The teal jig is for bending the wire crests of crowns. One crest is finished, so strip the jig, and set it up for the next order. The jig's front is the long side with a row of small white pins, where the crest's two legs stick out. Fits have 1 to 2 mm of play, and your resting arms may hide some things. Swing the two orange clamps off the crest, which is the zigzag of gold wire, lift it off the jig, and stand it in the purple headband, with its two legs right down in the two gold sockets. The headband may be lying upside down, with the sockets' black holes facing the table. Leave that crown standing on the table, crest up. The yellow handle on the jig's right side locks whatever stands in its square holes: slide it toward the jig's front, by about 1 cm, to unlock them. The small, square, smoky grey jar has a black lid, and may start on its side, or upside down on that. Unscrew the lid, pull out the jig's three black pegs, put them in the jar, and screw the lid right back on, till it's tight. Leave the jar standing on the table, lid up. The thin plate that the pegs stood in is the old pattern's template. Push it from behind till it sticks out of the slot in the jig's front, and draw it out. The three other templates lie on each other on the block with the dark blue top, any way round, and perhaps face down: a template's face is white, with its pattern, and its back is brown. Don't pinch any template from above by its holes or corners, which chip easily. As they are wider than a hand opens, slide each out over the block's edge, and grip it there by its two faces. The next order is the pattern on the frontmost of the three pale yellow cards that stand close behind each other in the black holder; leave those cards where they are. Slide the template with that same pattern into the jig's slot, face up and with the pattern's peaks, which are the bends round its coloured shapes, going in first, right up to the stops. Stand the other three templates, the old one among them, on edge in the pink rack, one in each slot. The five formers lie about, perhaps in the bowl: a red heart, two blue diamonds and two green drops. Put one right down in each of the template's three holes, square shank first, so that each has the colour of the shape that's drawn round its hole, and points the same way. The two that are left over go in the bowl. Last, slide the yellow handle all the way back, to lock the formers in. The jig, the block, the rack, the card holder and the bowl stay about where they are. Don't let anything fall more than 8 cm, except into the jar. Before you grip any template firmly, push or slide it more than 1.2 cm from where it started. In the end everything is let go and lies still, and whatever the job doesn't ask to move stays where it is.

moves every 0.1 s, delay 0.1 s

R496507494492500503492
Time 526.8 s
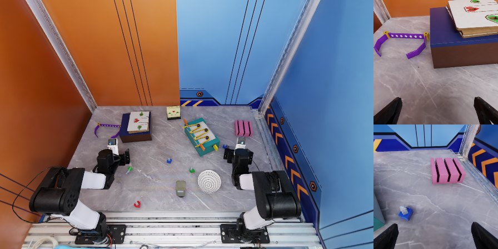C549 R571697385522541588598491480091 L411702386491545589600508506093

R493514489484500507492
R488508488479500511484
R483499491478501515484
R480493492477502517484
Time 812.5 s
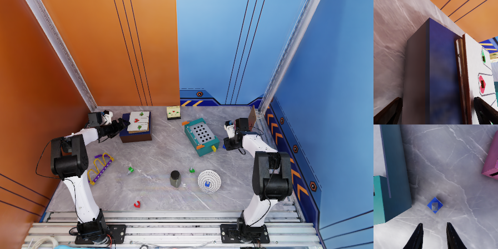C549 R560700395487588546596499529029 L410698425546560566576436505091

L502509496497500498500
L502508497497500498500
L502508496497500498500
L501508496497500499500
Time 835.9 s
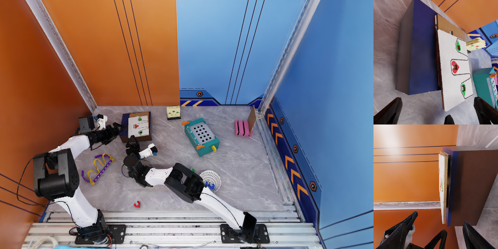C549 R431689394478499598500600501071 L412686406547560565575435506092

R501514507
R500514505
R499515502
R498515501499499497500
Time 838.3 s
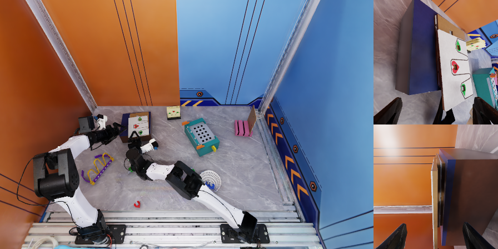C549 R431693404478500598503600500071 L412686406547560565575435506092

R499499504
hold
hold
R498500500
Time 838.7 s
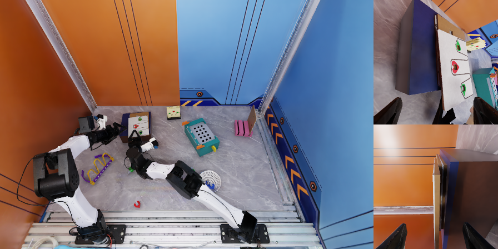C549 R431692405478500598503600500071 L412686406547560565575435506092

hold
hold
hold
hold
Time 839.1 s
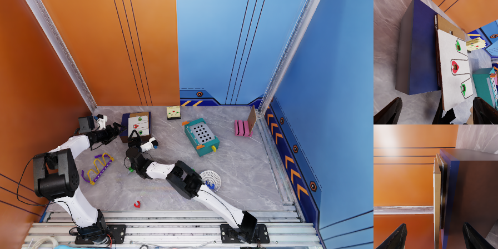C549 R430692406478501598503600500071 L412686406547560565575435506092

hold
hold
R500500499500500501492
R499499499500500501492
R500499499501500501484
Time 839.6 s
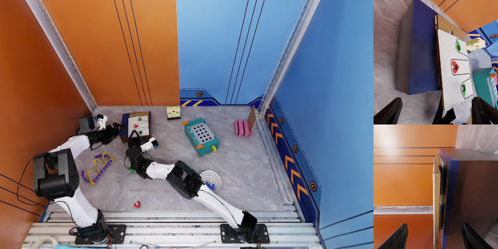C549 R430693406478501598504600500064 L412686406547560565575435506092

R500499499501500501484
R500499499500500501484
R500499499500500501484
R500499500500500501484
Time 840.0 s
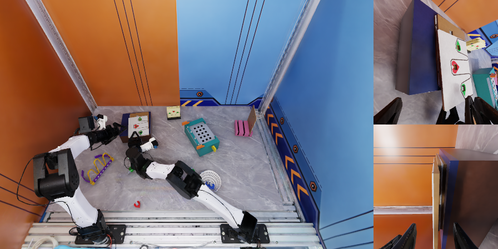C549 R430693406478501598504600500040 L412686406547560565575435506092

R500499500500500501484
R500499500500500501484
R500498500501500501484
R500499500500500501486
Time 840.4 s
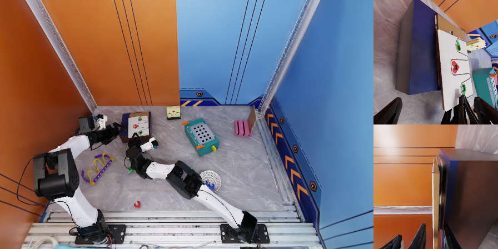C549 R430693406478501598504600500016 L412686406547560565575435506092

R500499500500500501489
R500500500500500500492
R500500500500500500495
hold
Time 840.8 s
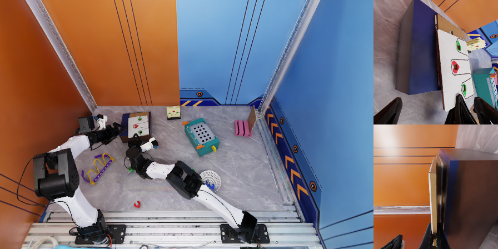C549 R430693406478501598503600500005 L412686406546560565575435507092

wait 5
R501494498500501500496 L491501493495495505500
R501488496 L482502485489491509500
R500482488500500496496 L472494477485486514500
R499477481500498492496 L465480473485484518500
R499477482499498492496 L472472481492488515500
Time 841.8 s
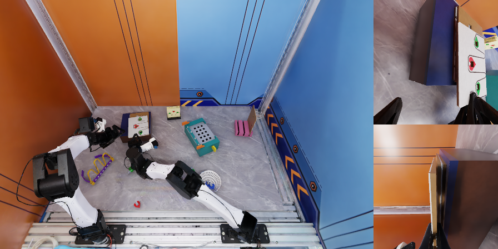C549 R431692403477502597506600500005 L406688400532574559580445524092

R497472480500496488496 L472463482495489515500
R496469481500494485496 L472465479493488516500
R499467484500494484496 L474468480493489514500
R498465484500493483496 L472461481495488515500
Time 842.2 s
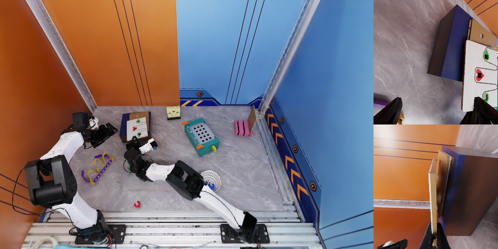C549 R430690399474506596517599499005 L399682397518580558583456534092

R498464483501491482496 L471457480495488516500
R498464484501492484496 L474461482496489514500
R498463484502491483496 L475457483497489514500
R499463484502490482496 L475455483498489514500
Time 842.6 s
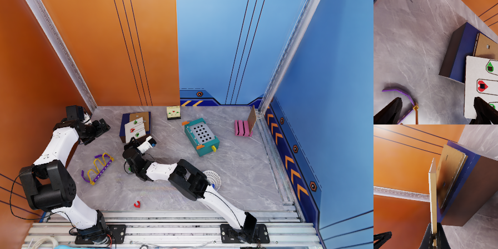C549 R429687395467514593537593499005 L391672395501583555584469544092

R501466486502491485496 L479460485499491512500
R502465486502490484496 L481462486500491511500
R502464484502488482496 L482465485499492510500
R504465483502487480496 L487471488500493508500
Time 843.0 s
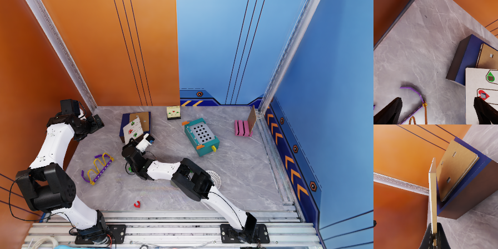C549 R429684392462520590551586503005 L387665394492584554584476549092

R506465483501485478496 L491476490501495505500
R506468483501484478496 L494485490500496503500
R507470482501484477496 L496486491500497502500
R507473481502483478496 L497485492501497503500
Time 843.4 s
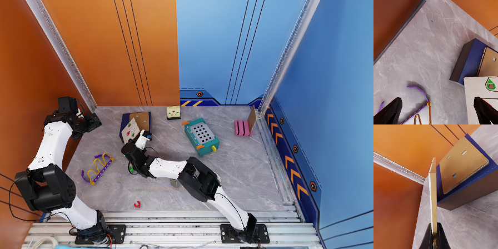C549 R429679386453531583569571512005 L385663393488584553583479552092

R509475482502482478496 L497484494502498503500
R511477482501481478496 L498486495502498502500
R512478483501481478496 L499488496
R513475485501481480496 L499492498
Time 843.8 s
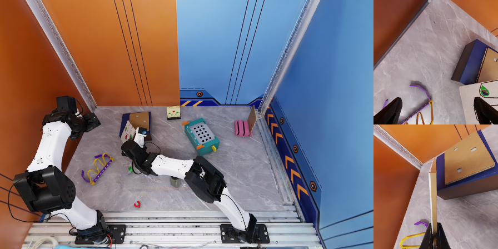C549 R430678381448542574579557524005 L384659392485583554583480552092

R513472485502480481496 L500498499
R513469485502479483496
R512465485502478485496 L500502500
R510461485503477488496
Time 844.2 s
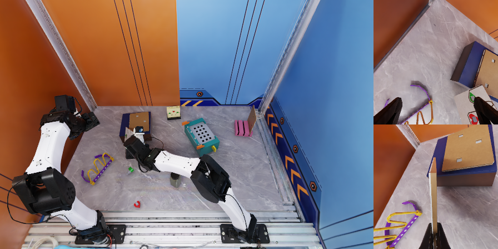C549 R434680377446557562584539538005 L384658391485583554583480553092

R509458485503476490496
R510458485503475491496
R511459485503475491496
R512461485503474493496
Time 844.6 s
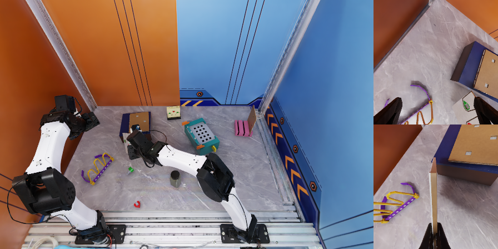C549 R436678374442566548578528556005 L384658391485583554583480553092

R512463484502473494496
R513464484502472495496
R513465484502471497496
R514467484502470499496
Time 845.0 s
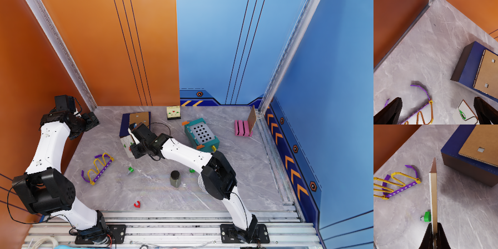C549 R440676371439572532564522573005 L384658391485583554583480553092

R514470483501470500496
R515471483501469502496
R514472483501469504496
R514477483501468506496
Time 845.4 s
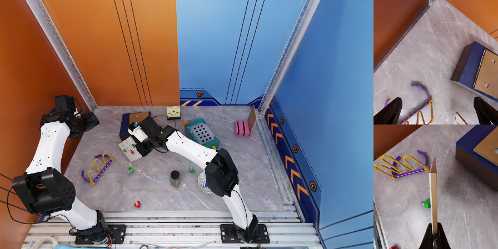C549 R444674369435575514544521588005 L384658391485583554583480553092

R515482483500468507496
R516487484500468509496
R516491485499468511496
R518498486499469513496
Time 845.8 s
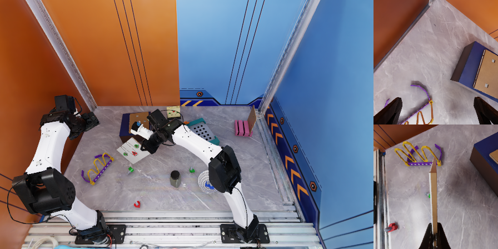C549 R450672368429570495514521597005 L384658391485583554583480553092

R518503487498469515496
R521508488497471516496
R524514488496473517496
R524519489494479515496
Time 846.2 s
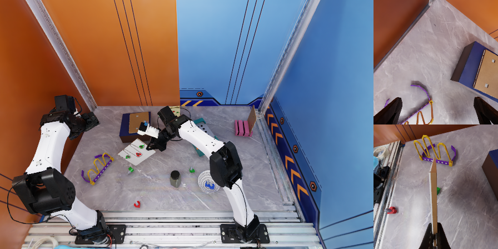C549 R456674370424563481491519598005 L384658391485583554583480553092

R522519489492484513496
R517515488492488511496
R513510488492490510496
R510504487492492508496
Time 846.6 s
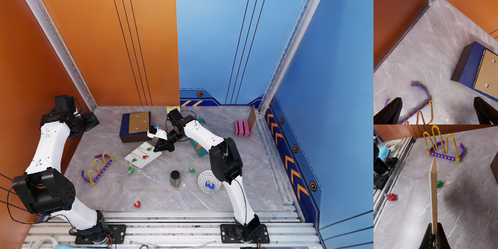C549 R462682371422556472479519596005 L384658391485583554583480553092

R509503488491494507496
R509503488491495505496
R509504489490496505496
R509506489490496504496
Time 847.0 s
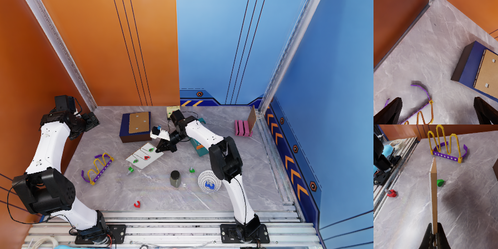C549 R464684372421554469475517595005 L384659391485583554583480553092

R509506489489497504496
R509505489489497504496
R508502489489497504496
R506500488489498504496
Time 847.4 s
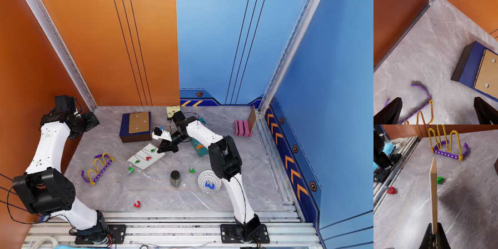C549 R465686373421552468473518595005 L384659391485583554583480553092

R505498487490498503496
R503495487490498503496
R503495487490498503496
R503495487490499503496
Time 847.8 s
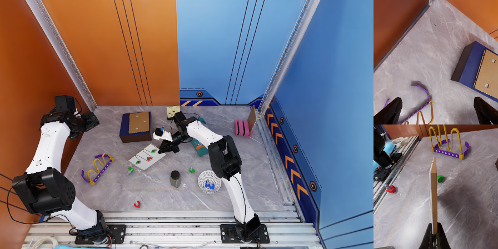C549 R465686372421552466472519594005 L384659391485583554583480553092

R503496489492499503496
R502497492494499502496
R501496496496500502496
R500496498
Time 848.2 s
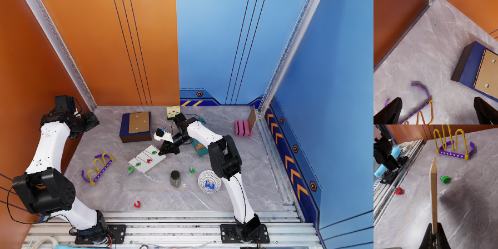C549 R466686370421548462471525592005 L384659391485583554583480553092

R500497500
hold
hold
hold
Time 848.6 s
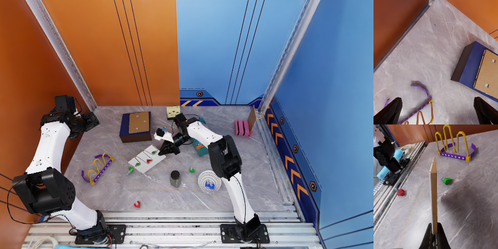C549 R466686369420547462471526592005 L384659391485583554583480553092

L509500501503508499492
L517499501505516499492
L525499497507524498484
L529492495510528499484
L532488492513530499484
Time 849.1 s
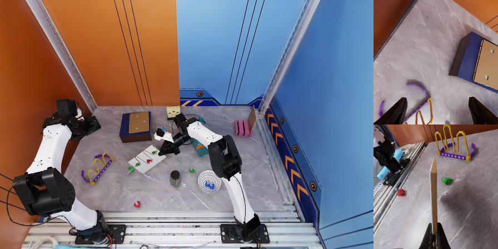C549 R466686369420547462471526592005 L390663389499582557590476536069

L533488491513531499485
L534491490513532499490
L534493489513532499500
L535494487512532498500
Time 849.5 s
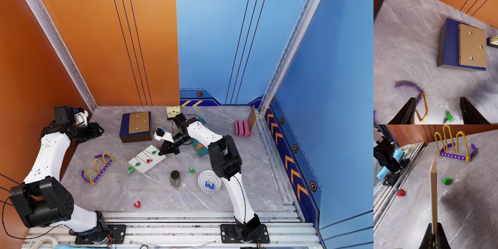C549 R466686370420547462471526592005 L398664385515578561595471512057

L536494486513533498500
L536493486513533498500
L536494485513533498500
L536494484513533497500
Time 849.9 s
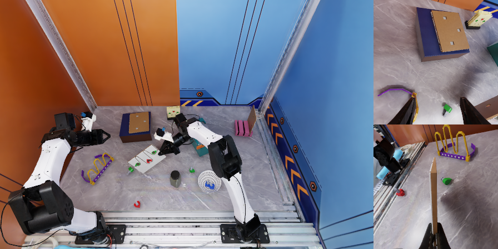C549 R466686370420547462471526592005 L407666381537571559593469480057

L536495482513533497500
L537496480512533496500
L538498478511533496500
L538499477510533495500
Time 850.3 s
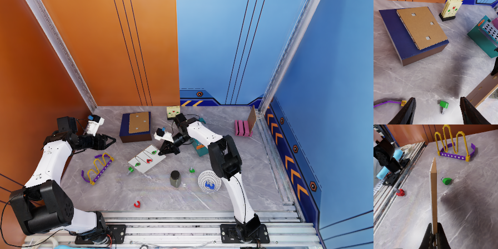C549 R466686370420547462471526592005 L415667376554565553583471451057

L538502477509532494500
L537505477507532493500
L538506476505531493500
L537505475505531493500
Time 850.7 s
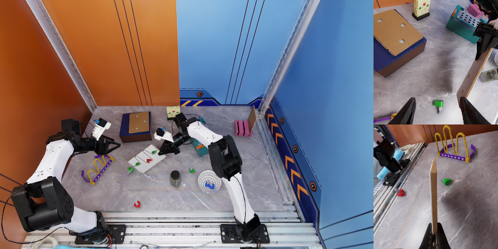C549 R466685370420546462471525592005 L423670371568561540565474429057

L536501476506530493500
L534498479507529492500
L532496483507527492500
L530495489506523492500
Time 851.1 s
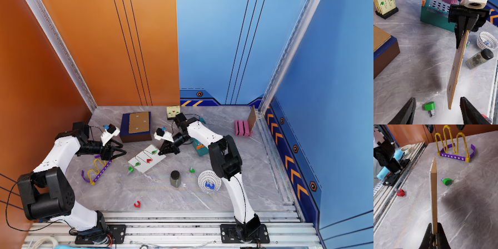C549 R466685370420546462471525592005 L430673367577558525546475415057

L527494493504518492500
L523493495503514493500
L519493495502510493500
L517493494500507493500
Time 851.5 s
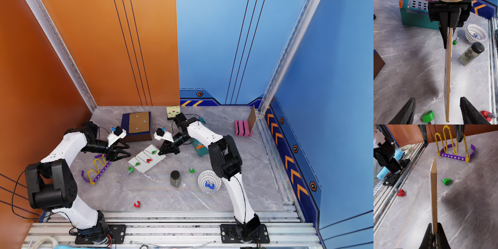C549 R466685370420546462471525592005 L436675366581556516532479408057

L517493494499505493500
L517495494498504493500
L516496494497503494500
L515497493496502494500
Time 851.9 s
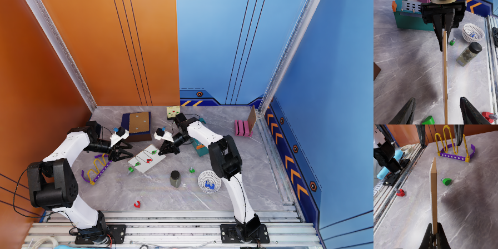C549 R466685370420547462471525592005 L439675366582556514528481406057

L512496493496502494500
L510495493496501494500
L508494493496501494500
L508494493496501494500
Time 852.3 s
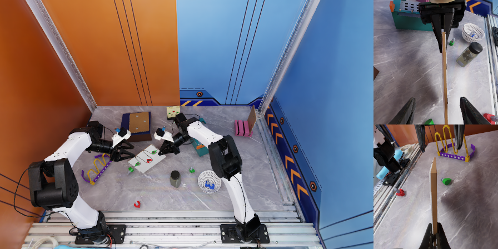C549 R466685370420547462471525592005 L440676366582556513528481406057

L508494492496501494500
L508493492496501494500
L507494493496501495500
L505495494497501496500
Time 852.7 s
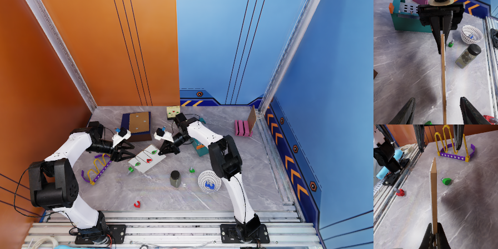C549 R466685370420547462471525592005 L441675365584553512527479406057

L503497496498501497500
L501498498
hold
hold
